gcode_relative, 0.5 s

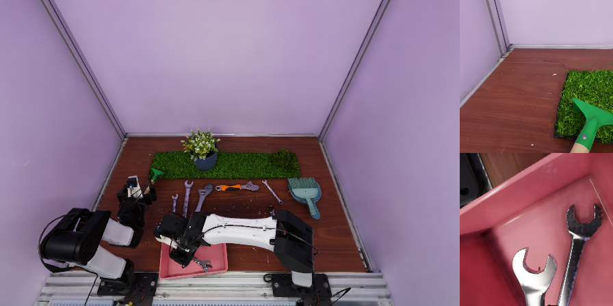R 75 107 106, -5 32 -95, 92 -36 -17, 13. L 344 335 115, 95 28 -14, 27 -96 -12, 93. Camera -132 -65 886, 65 1 -76, 1 -100 -1

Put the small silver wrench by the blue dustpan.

T1 G91 G1 X13.8 Y-50.4 Z6.9 A-1.0 B-1.2 C-8.2 S0.0
